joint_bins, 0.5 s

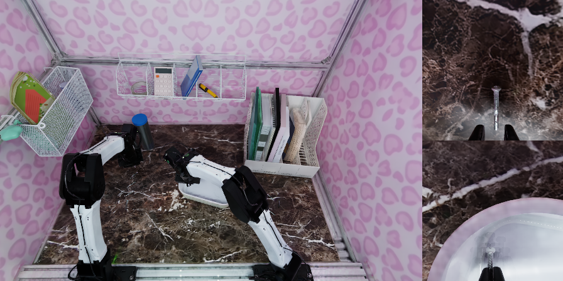R joints 47 133 108 -51 15 52, 373 35 34, 33 0 -94, -11 -99 -3, 3. L joints -3 124 93 -47 -7 -22, 455 307 25, 19 12 -97, 35 -94 -5, 19. Camera -107 -46 876, 64 -1 -77, -1 -100 1

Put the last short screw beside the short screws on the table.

118 80 86 121 124 119 0 128 124 148 105 128 128 53
